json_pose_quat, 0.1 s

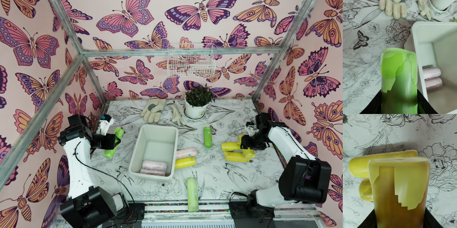R 279 -339 103, 15 7 -99, -5 -100 -8, 48. L 263 341 221, 45 -36 -82, -29 -92 26, 42. Camera -118 72 883, 63 0 -77, -1 -100 -1
{"right": {"position": [0.279, -0.339, 0.103], "rotation": [0.039, -0.996, 0.028, -0.072], "gripper": 0.048}, "left": {"position": [0.263, 0.341, 0.221], "rotation": [0.164, 0.947, -0.107, 0.256], "gripper": 0.042}}

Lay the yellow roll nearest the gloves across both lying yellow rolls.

{"right": {"position": [0.291, -0.335, 0.082], "rotation": [0.054, -0.994, 0.001, -0.096], "gripper": 0.020}, "left": {"rotation": [0.164, 0.946, -0.107, 0.257], "gripper": 0.020}}
